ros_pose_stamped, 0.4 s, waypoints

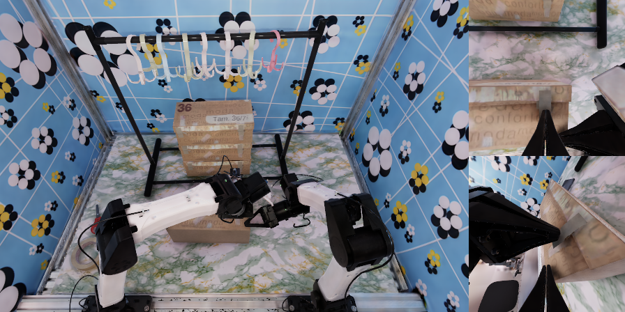R 218 -91 136, -24 93 -29, 50 -14 -85, 0. L 260 -55 153, 39 -8 -92, -1 -100 8, 0. Camera -118 -51 879, 64 1 -77, 0 -100 -1
right_pose: {position: {x: 0.2184, y: -0.0912, z: 0.1360}, orientation: {x: -0.752, y: -0.282, z: -0.064, w: 0.592}}
right_gripper: {position: 0.0000}
left_pose: {position: {x: 0.2601, y: -0.0555, z: 0.1528}, orientation: {x: 0.979, y: 0.002, z: 0.198, w: 0.041}}
left_gripper: {position: 0.0000}

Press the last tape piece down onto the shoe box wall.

right_pose: {position: {x: 0.2190, y: -0.0927, z: 0.1265}, orientation: {x: -0.760, y: -0.295, z: -0.068, w: 0.575}}
left_pose: {position: {x: 0.2615, y: -0.0572, z: 0.1411}, orientation: {x: 0.979, y: 0.001, z: 0.199, w: 0.040}}
